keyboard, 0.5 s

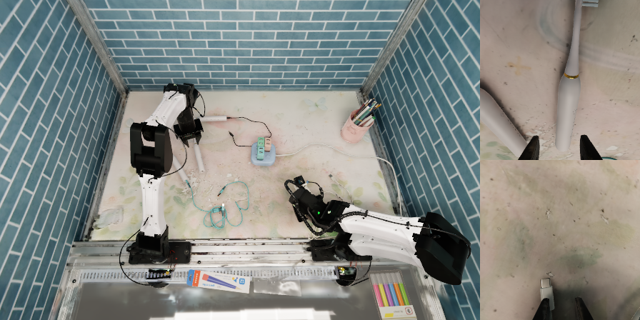R 240 909 334, -4 82 57, 93 -18 32, 21. L -177 857 556, 6 99 -14, 95 -2 33, 34. Camera 930, 1 87 49, 100 -1 0

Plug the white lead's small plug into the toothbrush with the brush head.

R> w1 L> d8 f8 w9 e2 x1
